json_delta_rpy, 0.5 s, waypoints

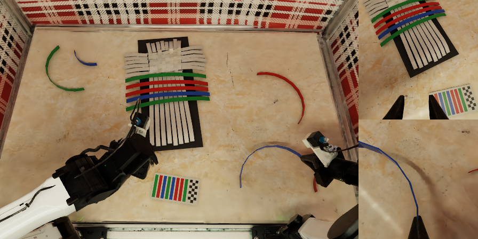R 218 -376 55, 47 44 -77, 67 -74 -2, 1. L 220 102 163, 59 -21 -78, -36 -93 -1, 31. Camera -2 8 859, 40 -1 -92, -1 -100 1

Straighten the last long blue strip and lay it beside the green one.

{"right": {"position": {"x": -8.1, "y": 64.7, "z": 70.9}, "rotation": {"roll": 3.7, "pitch": 3.8, "yaw": -6.1}, "grip": 0.00}}
